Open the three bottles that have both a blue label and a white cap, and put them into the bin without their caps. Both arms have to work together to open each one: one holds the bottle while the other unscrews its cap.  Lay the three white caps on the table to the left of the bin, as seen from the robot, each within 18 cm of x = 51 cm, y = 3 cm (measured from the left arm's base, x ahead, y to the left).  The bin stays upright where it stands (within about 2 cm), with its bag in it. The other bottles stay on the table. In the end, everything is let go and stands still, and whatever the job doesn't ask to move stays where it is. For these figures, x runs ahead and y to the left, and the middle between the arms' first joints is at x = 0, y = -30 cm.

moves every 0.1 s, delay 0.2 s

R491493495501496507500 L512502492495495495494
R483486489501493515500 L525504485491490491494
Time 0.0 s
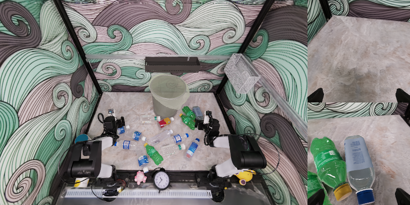C550 R593701380503543590600502496094 L430696379484544588598499518095

R474480484502490522500 L534504478487485487491
R470476482503489525500 L531502476485480486494
R467481480502488527500 L523505473483475486491
R466486479500488528500 L520509469481473487494
R465487478499488529500 L519511466480473488491
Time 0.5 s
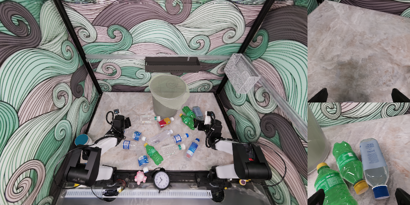C550 R585694375485538591597523507094 L446696375484556581596488527081

R465484479500488529500 L518511464479473489494
R464483479500488529500 L517512463478472490491
R463481479500488529500 L517511461477472491494
R462478480500487529500 L518508460478472493491
R462475480500487529500 L518505459478472494493
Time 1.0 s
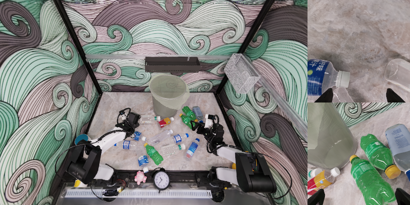C550 R575692367462532587583554516094 L461697367480576562583479552068

R463474480500487528500 L518503458478473495491
R463474479498488528500 L519501457478473495494
R465473479497488527500 L520500455477473496491
R466472479495488527500 L521499454477473496493
R468473480494488526500 L521498453476473497491
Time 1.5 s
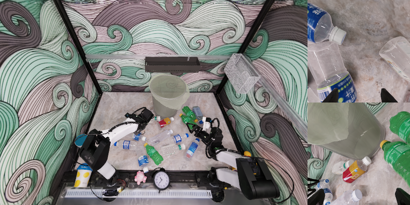C550 R561687359442521579558579521094 L475697358478589540563482576054

R468474479492487525500 L520497452476473497494
R469476479490487524500 L508497461481480500500
R471476479489487523500 L496498469485486503500
R479480484492490517500 L487499476489492505500
R482482486492491515500 L487498482491495506500
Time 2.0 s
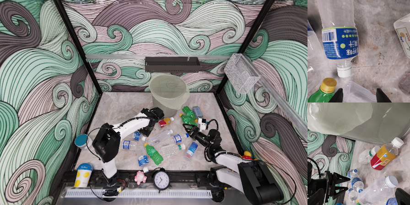C550 R550681352427512567530594516094 L487696348481597518542491590045

R484482488493492514500 L488498486493497506500
R484482488494491513500 L488498488494498506500
R487483490496493511500 L489498489495499506500
R489483492497494509500 L490498490495499505500
R489484493498494509500 L493499493496500504500
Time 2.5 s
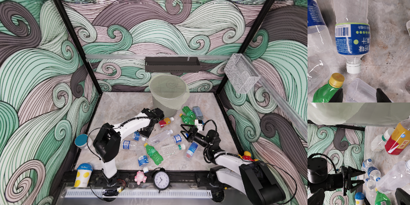C550 R545678348420508559514599505094 L486696346479597513538496592045

R489484493498494508500 L495499496498500503500
R489483493498494508500 L497500498
R489484494498494508500
R490484495499494508500
R493484497501496506500
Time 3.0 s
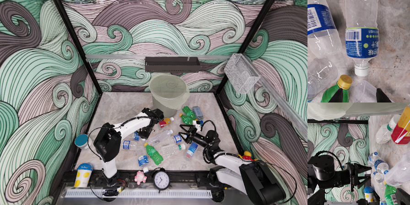C550 R542677345416506554505600498094 L484696344475597509538501593045

R495485498503497504500
R496486499504498503500
R496486499505498502500
R496486499505498502500
R496486499505498502500
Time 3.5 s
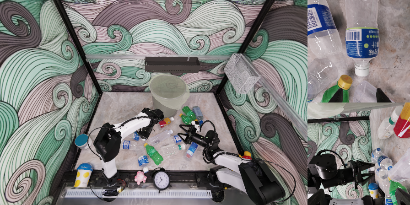C550 R541677345415505552502600494094 L484696344475597509538501593045

R497487500505499502500
R498489501504499501500
R499493501
R500497500
hold
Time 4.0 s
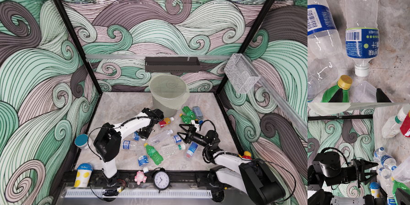C550 R540673345414501551500600498094 L484696344475596509538501593045

R501502500
R501503500
R501503500
R501503501
R501503501
R501503501
R500503500
R500502500
hold
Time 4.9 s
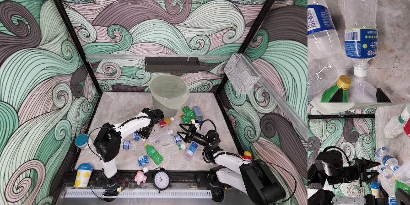C550 R539673344414501550500600499094 L484696344475596510538500593045

hold
hold
hold
hold
L501506501498500496500
